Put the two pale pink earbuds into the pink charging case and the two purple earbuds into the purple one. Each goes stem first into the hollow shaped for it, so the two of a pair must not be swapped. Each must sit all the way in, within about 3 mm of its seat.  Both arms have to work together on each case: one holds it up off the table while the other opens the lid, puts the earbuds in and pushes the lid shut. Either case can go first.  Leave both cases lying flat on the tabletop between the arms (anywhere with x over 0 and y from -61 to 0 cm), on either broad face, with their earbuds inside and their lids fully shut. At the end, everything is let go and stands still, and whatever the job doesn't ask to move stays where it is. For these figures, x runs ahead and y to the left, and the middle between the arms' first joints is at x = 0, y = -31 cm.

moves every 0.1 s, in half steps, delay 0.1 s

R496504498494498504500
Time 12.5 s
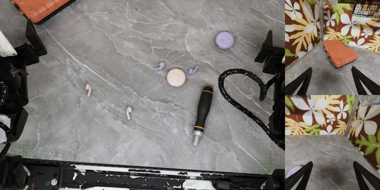C573 R593669341528521594596492473095 L424667346479517596597489523096

R494506494489496509500
R483514485477500516494
R475518480471504520494
R452520475467506520493
R434526470465508520500
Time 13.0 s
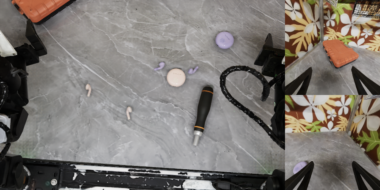C573 R590669338526530592597495474089 L424667346479517596597489523096

R452526473471510514500
R458526473473514512500
R454522473475516510500
R436510474477514510500
R430504475479512509493
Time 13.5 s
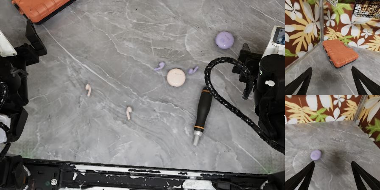C573 R575674334521548585597499477086 L424667346479517596597489523096

R436508474479516509493
R438516470476516508500
R462516477480516503500
R462514477480514503500
R454512477478514504500
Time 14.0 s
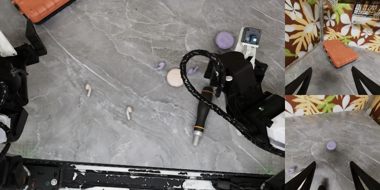C573 R559676330518560578597502477080 L424667346479517596597489523096

R434512474474510504500
R448508479480510501500
R456512477478510502500
R454514475476510500500
R444514478474506500500
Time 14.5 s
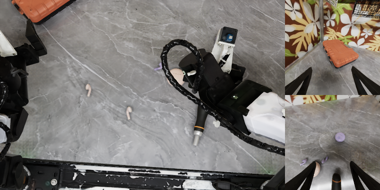C573 R545678327516571568597502475080 L424667346479517596597489523096

R455510481480506499500
R467514482478504500500
R473516482478504500500
R471514486478502502500
R471512486482500501500
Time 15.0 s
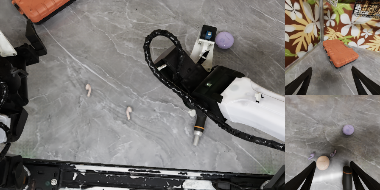C573 R536680325516579559597500474080 L424667346479517596597489523096

R477510486484500499500
R483508487486500499500
R487508493488500499500
R490510499488502499500
R488512503488502499500
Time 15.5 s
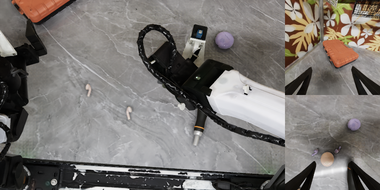C573 R531682324514584553597500475080 L424667346479517596597489523096

R490512505488502499500
R496508502490502497500
R500502498494502496500
R504500498496502496500
R506500498
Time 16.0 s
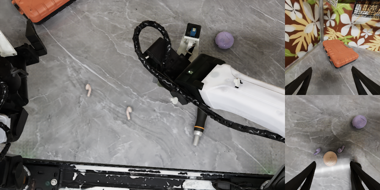C573 R529684324513586549597499476080 L424667346479517596597489523096

R504500500
R504500500
hold
hold
hold
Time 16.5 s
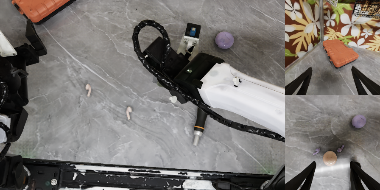C573 R529684324514587548597498476080 L424667346479517596597489523096

hold
hold
hold
hold
R494516502500498500494
R486532501500496500494
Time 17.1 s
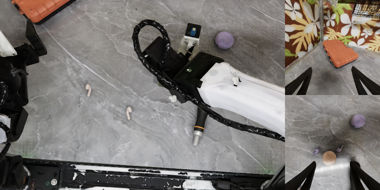C573 R529684324515587547597497475080 L424667346479517596597489523096

R480546501500494500492
R474554500502494502495
R484548499502494502494
R490542495
R496532494
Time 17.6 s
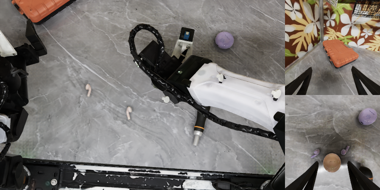C573 R527692325515587547597497476067 L424667346479517596597489523096

R496528494
R497528492
R497526492
R499522490
R499520490
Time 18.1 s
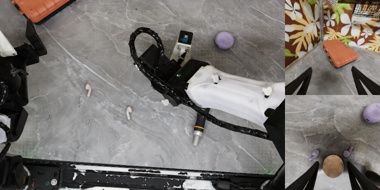C573 R527695326514587548597498476066 L424667346479517596597489523096

R501518490
R501516490
R501516488
R503514488
R503514488498496498460
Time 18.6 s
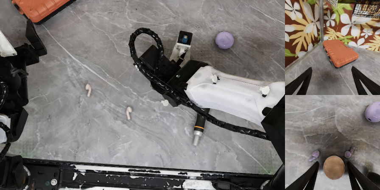C573 R526696326513587548597499476066 L424667346479517596597489523096

R503514488498496498460
R501512490498496498460
R501512490498496498460
R501510490496498498460
R501500488
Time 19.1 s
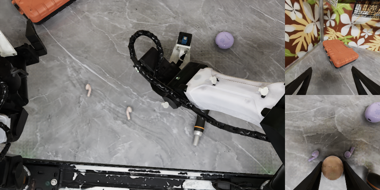C573 R526696326514586549597498476049 L424667346479517596597489523096

R501488488
R499484492498496502490 L504506500494506500492
R500480494504494502490 L508512499486512503492
R496472498510490505490 L516520495476524504487
R490464505519488509490 L520526493468532504491
R485454511527486510490 L528520492464538506488
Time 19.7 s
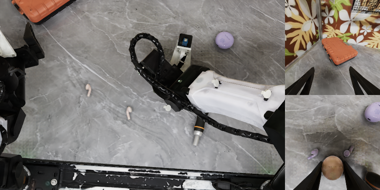C573 R527696325512585551598499479049 L425668345484522596598490519083

R481444517533484514490 L534518492462544507492
R477436520539484513490 L537510489462546507488
R478428524545484513490 L539506487464546504491
R476424526547486513490 L547500485464548504488
R476424526547486513490 L551496482466548504492
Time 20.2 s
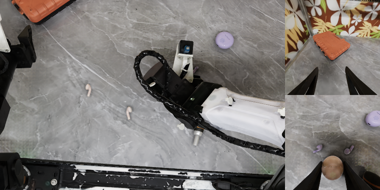C573 R526693323502579562599505491049 L429666345504538592600494498064

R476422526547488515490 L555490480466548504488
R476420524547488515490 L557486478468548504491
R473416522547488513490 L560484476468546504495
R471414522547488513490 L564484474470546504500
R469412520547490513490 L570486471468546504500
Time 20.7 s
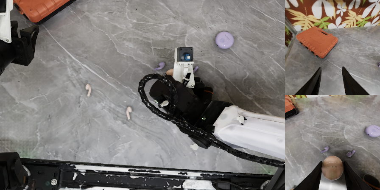C573 R523687323492565575600508503049 L437661344526553581596494473050

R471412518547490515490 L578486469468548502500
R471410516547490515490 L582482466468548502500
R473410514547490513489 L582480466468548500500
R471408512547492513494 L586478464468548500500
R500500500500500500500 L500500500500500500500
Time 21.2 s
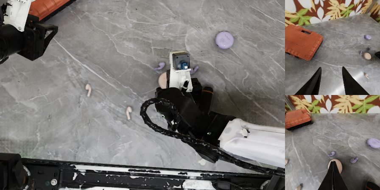C573 R519680323483548586598508516000 L451656341545566561585489449050

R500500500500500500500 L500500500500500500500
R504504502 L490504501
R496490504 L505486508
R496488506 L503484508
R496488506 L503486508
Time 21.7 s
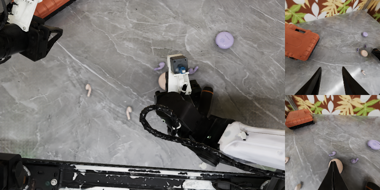C573 R519681322482548586598506517000 L453657340546568557584488447050

R496488506 L503486508
R499494508490498501540 L502486506
R499498508480494495540 L502488504
R497500508469490490540 L502496502
R492494507465486490537
R492496501463484489529
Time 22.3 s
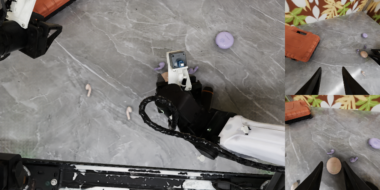C573 R520683323483557580598503519055 L453655341546567559584488447050

R496506496459482487511
R497510492457482485500
R497510492457482485500
R499514490457482483500
R501522488455480481500
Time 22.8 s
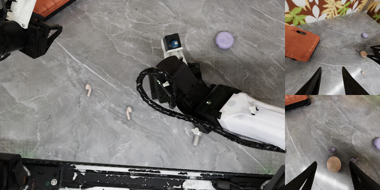C573 R519684325482575563597502526076 L453655341546567558584488447050

R503516486467484484500
R501508486479488491500
R501500486490492495500
R498494494494496498500
R494490500
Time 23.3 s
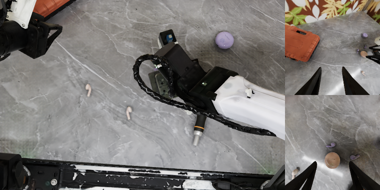C573 R521687323485586549595499531076 L453655341546567558584488447050

R494488504
R492488507
R494492504
R498496502
hold
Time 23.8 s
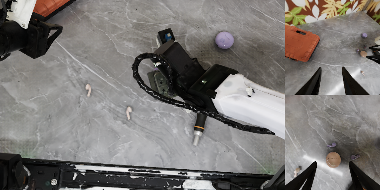C573 R520686323484587548595500532076 L453655341546567558584488447050

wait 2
R500514498
R502530496500498498500
R504544494500498498494
R509558489500498496494
R509554491500498498493
R504544498
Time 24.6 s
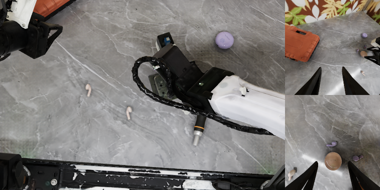C573 R521691322485587546594498533069 L453655341546567558584488447050

R500530502
R498524502
R502522498
R504520496
R506518496
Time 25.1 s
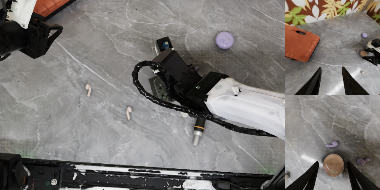C573 R520695323484587547594499534067 L453655341546567558584488447050

R506516494
R508516493
R508516493
R510516493498500498460
R508514493498500498460
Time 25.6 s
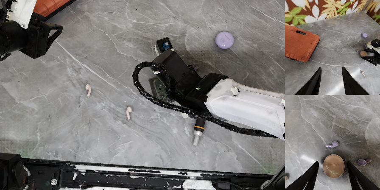C573 R520696323484587547594499534058 L453655341546567558584488447050

R502508498500500498460
R504508496500500498460
R506508496498500498460
R508496495
R508484493
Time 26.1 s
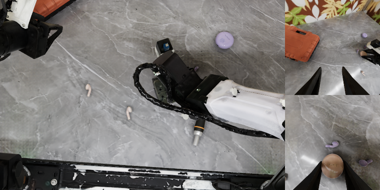C573 R520697323483586548594499534049 L453655341546567558584488447050

R506472494
R506460494
R502460496
R496462502
R491462509504500504490
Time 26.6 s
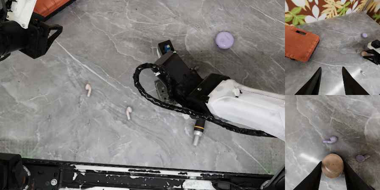C573 R522697321487588545594497534049 L453655341546567558584488447050

R487460513506500506490
R485460513507500508490
R485460515509500507490
R487464515509500507490
R491476511506500506490
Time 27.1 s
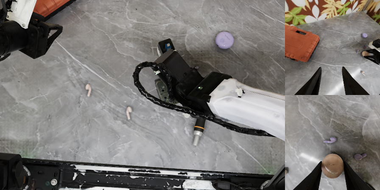C573 R522694321486588545594497534049 L453655341546567558584488447050

R496492504
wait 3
R500490502
R500478502
R496464506512500505490 L506498494494510498500
R493456511525498510490 L509496487486520497500
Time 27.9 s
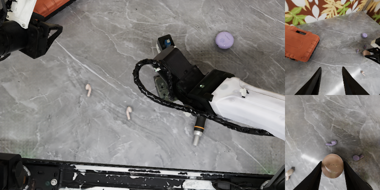C573 R521691322484587547594498534049 L453655341547567558584488447050

R491452515539496513490 L515490481480528495500
R491454513547494515490 L518490475476534496500
R489456511549496515490 L522490468474534496500
R487450513551496517490 L526490468474534494500
R483444513553498518490 L534490466472532494500
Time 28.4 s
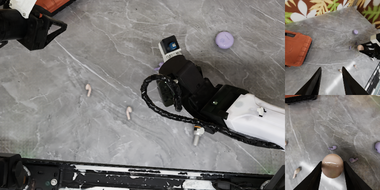C573 R520682323476573563593498537049 L457651340557571542573479435050

R483442511553500518490 L542488465472532494500
R481438511553500518490 L552486462471532492500
R481434509555502518490 L559484460471534492500
R480430507555502518490 L565484457469534490500
R480426503556504520490 L569482457469534490500
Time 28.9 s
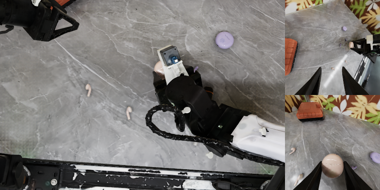C573 R516675323469551580592494540049 L466647338565573521559468426050

R480424501555504518490 L577482453467534490500
R482428499553506518490 L581480450467534490500
R492450501539506513490 L553486458474524494500
R494454496535506512490 L553488460474522494500
R492454495535506510490 L557488460473522492500
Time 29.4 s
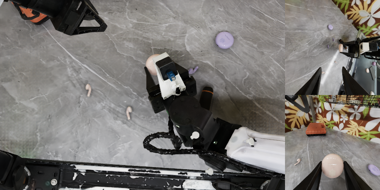C573 R511664323465524591592490538049 L482643334570571497542455421050

R493468490529504508490 L548490469478518494500
R493472490526504506490 L552492464476520494500
R495470490526504506490 L552492464474522494500
R491470489526502504490 L556494466473524492500
R491474487524502504490 L556500462471526490500
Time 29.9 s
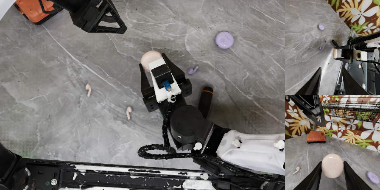C573 R508658322465508593592486535049 L494640331572567481530446421050

R497480490516502505490 L530502466476516494500
R499488492512502503490 L518508471478512496500
R500494494508502501490 L514512475480512495500
R500502494506500502490 L514518477484510497500
R500504494 L512524477486508497500
